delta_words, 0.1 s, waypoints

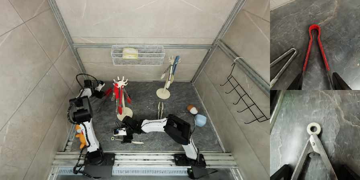R -95 871 264, -62 78 -12, -19 0 98, 87. L -303 818 638, 33 78 54, 86 -2 -50, 49. Camera 885, 1 77 64, 100 -1 0

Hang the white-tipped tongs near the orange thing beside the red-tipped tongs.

R up 1 away 1 tipaway 0 close 42 L near 1 tipaway 0 open 1
